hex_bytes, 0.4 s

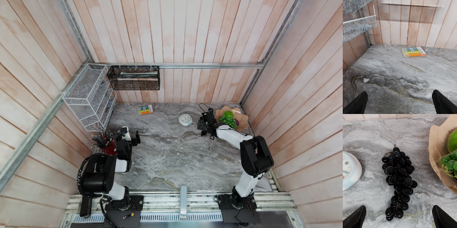R 248 807 570, 13 75 65, 98 -2 -18, 94. L -279 790 495, -10 20 97, 99 -4 11, 94. Camera 909, 0 77 64, 100 1 0

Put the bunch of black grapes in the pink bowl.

7A37E9A2D7A27E9865000800800800800800800000
